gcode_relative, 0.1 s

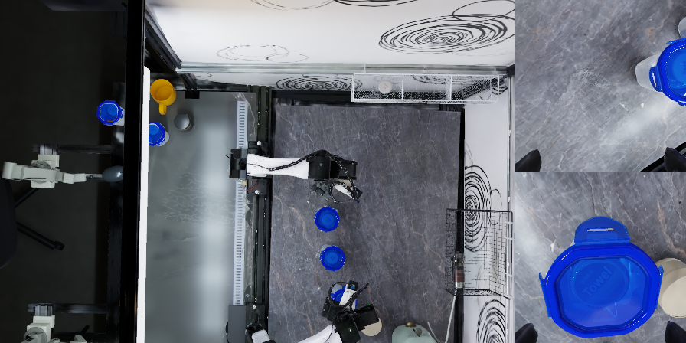R 304 -177 170, 8 4 -100, 96 -27 7, 94. L 261 261 233, 29 -21 -93, -57 -82 1, 94. Camera 23 256 2016, -1 2 -100, 100 2 -1

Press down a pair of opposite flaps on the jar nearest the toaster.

T1 G91 G1 X0.2 Y0.0 Z-2.4 A-0.1 B0.5 C0.0 S94.6
T2 G91 G1 X0.0 Y0.0 Z0.0 A0.0 B0.0 C0.0 S94.6
